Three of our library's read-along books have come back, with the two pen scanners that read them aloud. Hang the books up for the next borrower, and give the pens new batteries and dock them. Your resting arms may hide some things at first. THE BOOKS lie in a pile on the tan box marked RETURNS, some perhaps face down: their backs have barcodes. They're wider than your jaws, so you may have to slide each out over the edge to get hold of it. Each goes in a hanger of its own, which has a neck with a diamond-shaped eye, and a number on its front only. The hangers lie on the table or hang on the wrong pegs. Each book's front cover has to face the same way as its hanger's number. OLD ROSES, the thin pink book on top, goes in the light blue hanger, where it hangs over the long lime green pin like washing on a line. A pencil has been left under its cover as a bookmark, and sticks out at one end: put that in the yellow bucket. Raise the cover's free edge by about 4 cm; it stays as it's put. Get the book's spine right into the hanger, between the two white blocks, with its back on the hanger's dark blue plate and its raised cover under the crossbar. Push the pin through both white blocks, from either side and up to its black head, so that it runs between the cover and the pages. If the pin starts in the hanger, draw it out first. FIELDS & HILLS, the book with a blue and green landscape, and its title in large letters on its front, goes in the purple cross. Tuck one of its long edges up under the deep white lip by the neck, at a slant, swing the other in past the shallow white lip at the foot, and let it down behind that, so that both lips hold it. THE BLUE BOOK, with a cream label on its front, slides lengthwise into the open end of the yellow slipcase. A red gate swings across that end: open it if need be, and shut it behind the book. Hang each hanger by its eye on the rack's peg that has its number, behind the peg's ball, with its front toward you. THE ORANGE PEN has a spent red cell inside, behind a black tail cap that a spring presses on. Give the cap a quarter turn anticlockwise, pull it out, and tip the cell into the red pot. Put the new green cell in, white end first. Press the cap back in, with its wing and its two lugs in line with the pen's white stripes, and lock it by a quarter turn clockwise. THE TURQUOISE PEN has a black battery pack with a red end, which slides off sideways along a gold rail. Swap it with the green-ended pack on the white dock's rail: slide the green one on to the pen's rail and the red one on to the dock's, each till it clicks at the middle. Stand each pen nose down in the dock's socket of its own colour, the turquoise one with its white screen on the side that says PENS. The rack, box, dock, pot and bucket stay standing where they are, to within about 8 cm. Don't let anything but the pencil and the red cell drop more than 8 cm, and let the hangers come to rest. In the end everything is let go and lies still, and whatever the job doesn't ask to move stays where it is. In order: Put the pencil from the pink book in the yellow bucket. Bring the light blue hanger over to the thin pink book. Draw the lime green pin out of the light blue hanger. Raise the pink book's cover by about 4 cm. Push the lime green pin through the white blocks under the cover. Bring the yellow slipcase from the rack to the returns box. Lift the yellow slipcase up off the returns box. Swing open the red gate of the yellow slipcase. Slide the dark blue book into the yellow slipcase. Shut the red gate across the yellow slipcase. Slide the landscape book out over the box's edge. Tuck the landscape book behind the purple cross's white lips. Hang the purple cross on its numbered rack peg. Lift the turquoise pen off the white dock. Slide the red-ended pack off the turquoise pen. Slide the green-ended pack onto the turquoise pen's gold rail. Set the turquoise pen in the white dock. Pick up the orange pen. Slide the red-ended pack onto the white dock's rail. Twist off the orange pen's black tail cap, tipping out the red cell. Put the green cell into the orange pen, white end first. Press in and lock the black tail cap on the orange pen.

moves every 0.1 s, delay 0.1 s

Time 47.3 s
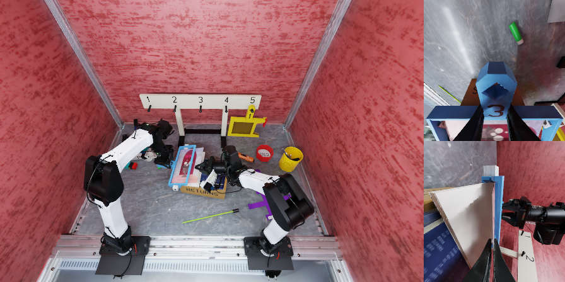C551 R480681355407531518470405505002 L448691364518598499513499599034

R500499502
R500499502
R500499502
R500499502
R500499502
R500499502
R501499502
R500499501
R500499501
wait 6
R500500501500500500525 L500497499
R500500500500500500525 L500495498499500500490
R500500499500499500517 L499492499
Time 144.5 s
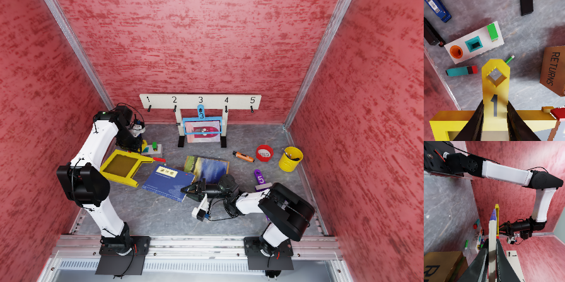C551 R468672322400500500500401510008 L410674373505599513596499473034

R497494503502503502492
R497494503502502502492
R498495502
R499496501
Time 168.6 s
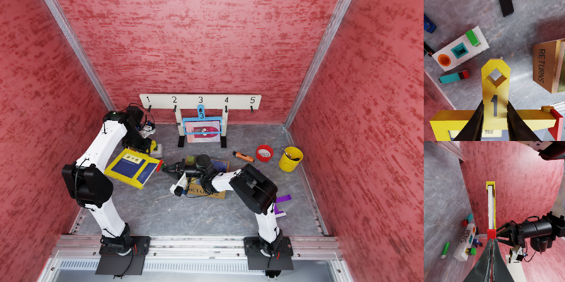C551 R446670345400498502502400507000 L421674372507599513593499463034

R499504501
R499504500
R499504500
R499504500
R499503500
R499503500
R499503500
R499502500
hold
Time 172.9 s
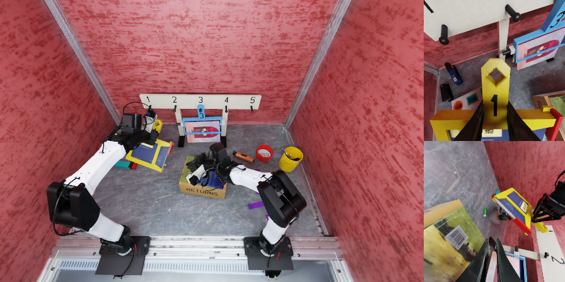C551 R472681359412542523469414541010 L430663395518562576594511469034

R577526499470520460500 L473396541569485484490
R579521494470520460500 L469393531572485483490
R581518491470520460500 L465394523573484482490
R582521489468520460500 L463423520567484482490
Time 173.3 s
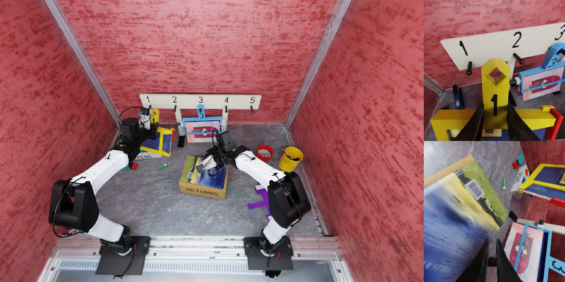C551 R492682367439574529456438565010 L429652405518525595597509479034

R584525486466520459500 L461456519561484482490
R583522487466520461500 L465478514544486486490
R581515489468519462500 L468487508530488490490
R565517491473517470500 L471474499524490493490
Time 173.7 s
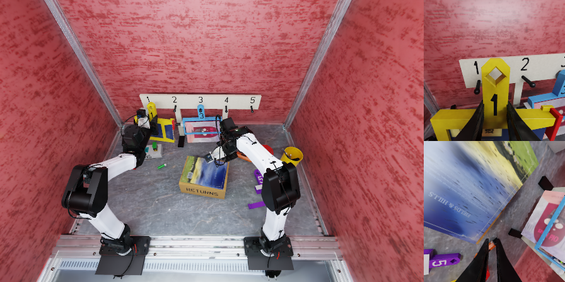C551 R513685374476595520456471585010 L426653414513494599599504487034

R550521492478515477500 L474454493522491495490
R527528481482510486500 L475450492521491496490
R509530477486505493500 L476457492518491497490
R502521477490503498500 L476461493517491497490
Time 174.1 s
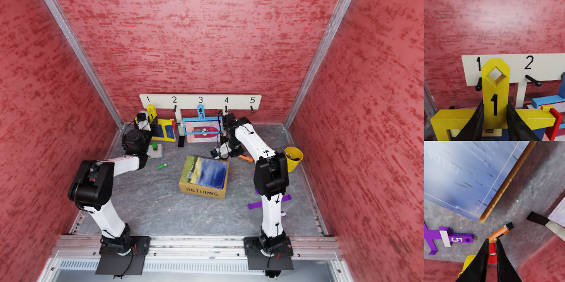C551 R526691378499600509464491593010 L425654414512488599599502489034

R501515480491502499500 L476463493516492497490
R500508483493502500500 L479465493515493497490
R500505484493501500500 L486470493512495498490
R500505484493501501500 L495476494510498498490
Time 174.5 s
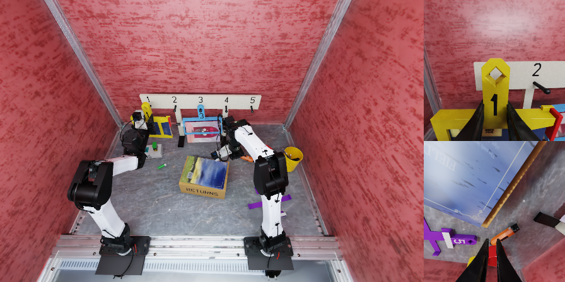C551 R527694377500600507466494594010 L420650414505481598600501495034

R500506483493501501500 L500481494508500499490
R500505483493501500500 L502485495506501499490
R499503485494500501500 L502490497504501500490
R498499491496500501500 L502495498
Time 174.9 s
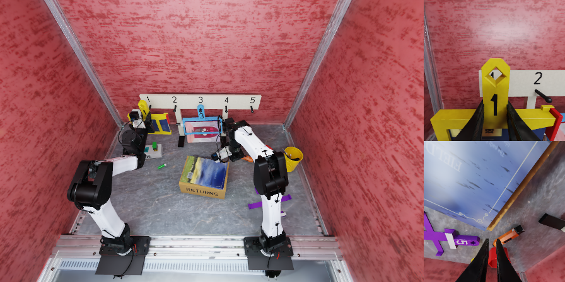C551 R527695374501600503467498594010 L419645413503474597600500497034

R498499495 L502499499
R499499497 L502501500
L502503500
L502503501
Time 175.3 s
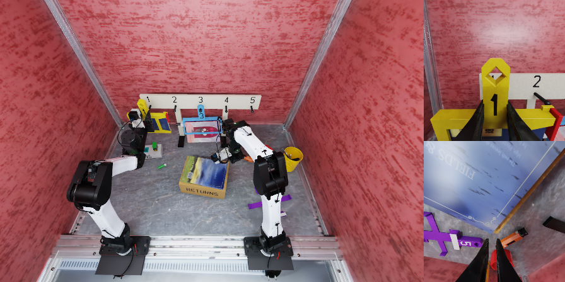C551 R527695372501600500467500594010 L419643413503472596600500497034

L501503501
L501503501
L500503501
L500503501
L500503501
L501503501
L501503501
L501502501
L500502501
hold
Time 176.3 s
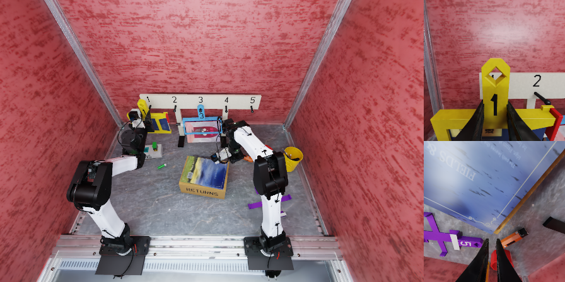C551 R526695372500600500467500594010 L419644413503473596600500497034

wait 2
L500506500501500500490
L499513500503500500490
L498522502503499500490
L499531504
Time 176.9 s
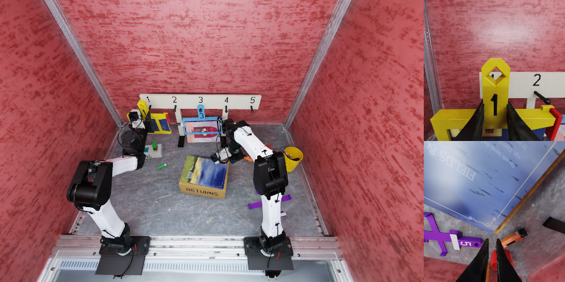C551 R526695372500600500467500594010 L419645412503472596600500497034

L499536506
L498534505500499500490
L498526504
L498519503
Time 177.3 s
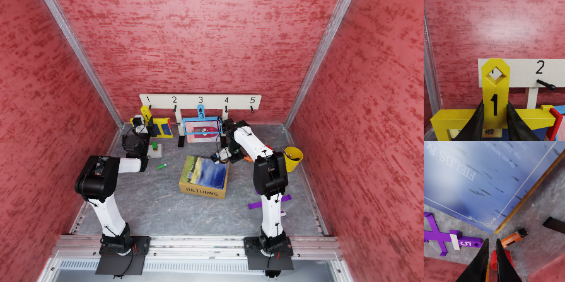C551 R526695372500600500467500594010 L419655414503474597600500497034

L498516502502499500490
L498516502
L497516502
L497517502500499500490
